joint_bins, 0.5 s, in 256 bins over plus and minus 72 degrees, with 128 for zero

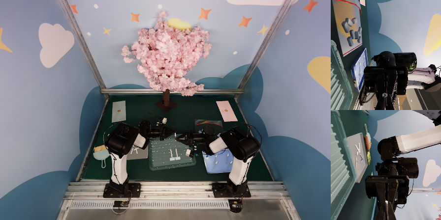R joints 27 109 31 78 -65 -89, 254 -10 136, -3 100 -1, 4 1 100, 4. L joints -23 114 39 75 65 -90, 302 12 134, 3 -100 0, 1 0 100, 4. Camera -128 66 883, 63 0 -77, 0 -100 0

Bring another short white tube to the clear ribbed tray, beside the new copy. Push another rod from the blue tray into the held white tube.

128 128 128 128 128 128 2 128 127 128 127 126 128 2
